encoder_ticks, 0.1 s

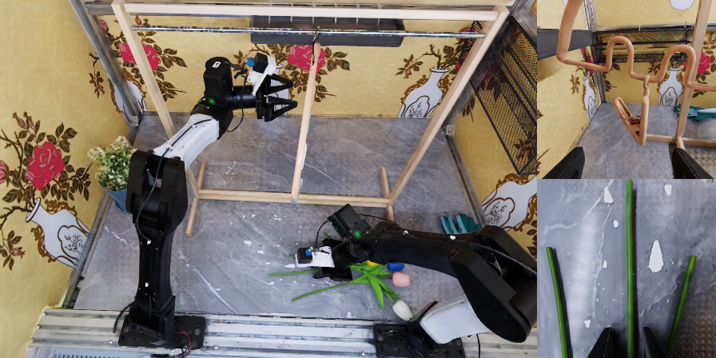R joints 39 88 34 -18 -29 -54, 161 -74 15, -8 53 -84, 99 13 -2, 24. L joints -15 126 108 19 67 2, 507 11 316, 13 -99 -1, -99 -13 -4, 68. Camera -110 37 836, 57 3 -82, 4 -100 -1
2494,3050,2436,1838,1720,1436,24,1880,3487,3275,2259,2814,2072,68

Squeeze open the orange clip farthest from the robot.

2495,3053,2434,1846,1725,1437,24,1880,3487,3275,2259,2814,2072,68
